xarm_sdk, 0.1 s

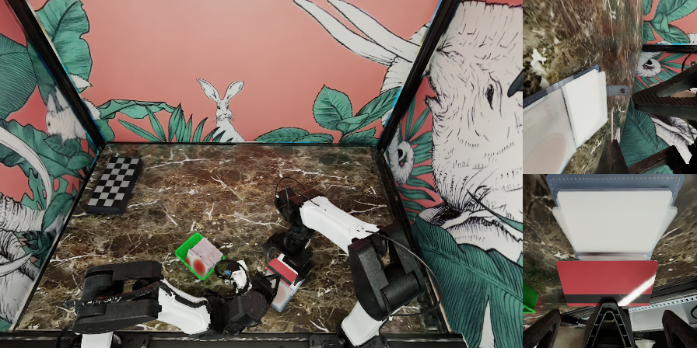R 183 -138 89, -32 26 -91, -64 -77 0, 93. L 166 -123 67, 70 -60 -38, 29 -26 92, 0. Camera -128 -75 881, 63 -1 -77, 0 -100 1
right.set_servo_cartesian([182.6, -138.0, 89.1, -179.9, 24.4, -39.8])
right.set_gripper_position(843)
left.set_servo_cartesian([166.3, -123.3, 66.8, 112.6, -0.5, 49.5])
left.set_gripper_position(2)

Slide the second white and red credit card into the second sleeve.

right.set_servo_cartesian([179.8, -133.7, 83.4, -179.5, 24.7, -39.0])
right.set_gripper_position(848)
left.set_servo_cartesian([166.3, -123.3, 66.8, 112.7, -0.5, 49.5])
left.set_gripper_position(0)
